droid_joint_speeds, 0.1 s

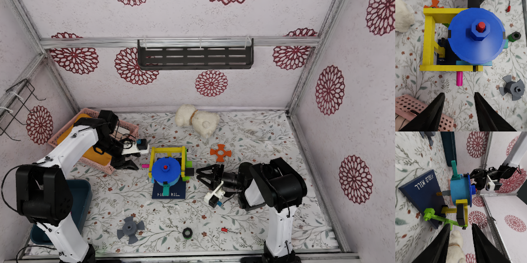R joints 15 113 26 83 -59 -90, 305 -70 122, 26 96 -4, 6 2 100, 37. L joints -7 105 88 -67 30 81, 348 178 156, 3 -51 -86, -100 0 -4, 52. Camera -136 -55 900, 65 -1 -76, -2 -100 0

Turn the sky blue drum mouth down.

[-0.03, 0.03, 0.05, -0.01, -0.09, -0.02, 0.60, -0.02, 0.12, 0.08, -0.06, 0.00, -0.04, 0.40]
